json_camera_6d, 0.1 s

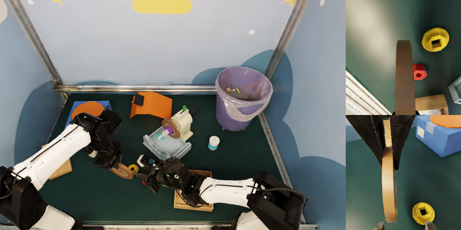R -123 217 771, -86 -8 50, 41 -69 60, 36. L -216 195 776, 20 70 69, 36 -71 61, 12. Camera 882, 2 -64 -76
{"right": {"position": [-0.123, 0.217, 0.771], "rotation": [-0.294, -0.723, -0.626, 0.407, -0.687, 0.602], "gripper": 0.036}, "left": {"position": [-0.216, 0.195, 0.776], "rotation": [-0.912, -0.124, 0.390, 0.357, -0.706, 0.611], "gripper": 0.012}}

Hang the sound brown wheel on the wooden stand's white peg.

{"right": {"position": [-0.101, 0.201, 0.777], "rotation": [-0.379, -0.743, -0.552, 0.429, -0.670, 0.606], "gripper": 0.036}, "left": {"position": [-0.257, 0.192, 0.769], "rotation": [-0.966, -0.077, 0.249, 0.225, -0.728, 0.648], "gripper": 0.000}}
